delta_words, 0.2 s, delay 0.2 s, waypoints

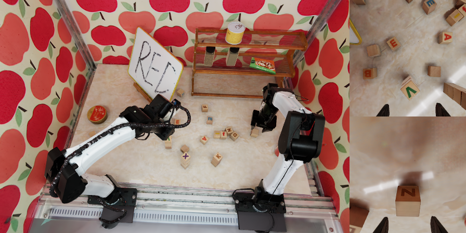R 381 897 456, -3 100 -8, 95 0 -32, 48. L -40 766 396, 31 89 34, 74 0 -67, 48. Camera 955, -1 86 51, 100 1 0

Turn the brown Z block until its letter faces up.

R down 11 away 5 tipnear 1 open 1 L right 0 tipaway 0 close 1
